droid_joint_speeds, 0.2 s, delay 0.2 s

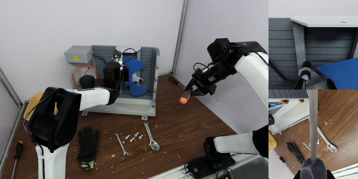R joints -13 57 76 -83 -26 47, 202 -273 277, 44 35 -83, -67 -49 -56, 24. L joints -41 114 83 33 -17 1, 489 -55 291, 91 -42 0, -42 -91 -1, 29. Camera -191 114 657, 76 -27 -59, -34 -94 0

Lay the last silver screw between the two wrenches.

[0.00, 0.00, 0.00, 0.00, 0.00, 0.00, 1.00, 0.04, 0.05, 0.02, 0.03, 0.05, 0.00, 0.67]
